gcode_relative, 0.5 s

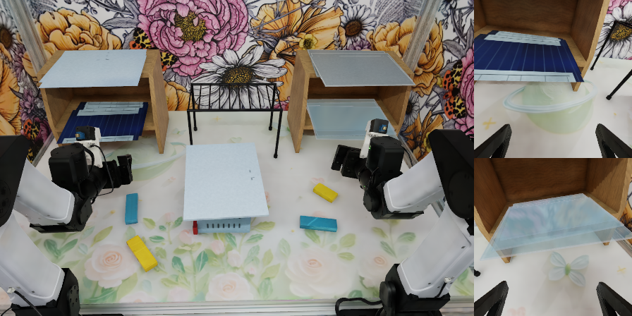R 390 -327 119, 95 -13 -29, -16 -98 -10, 90. L 374 298 111, 95 -9 -30, -5 -99 13, 90. Camera -246 11 664, 75 -3 -66, -3 -100 2

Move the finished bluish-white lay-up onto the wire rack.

T1 G91 G1 X4.6 Y-3.5 Z0.7 A16.5 B-4.0 C-6.1 S90.0
T2 G91 G1 X-19.4 Y-34.3 Z1.4 A-17.2 B0.6 C-11.1 S90.0
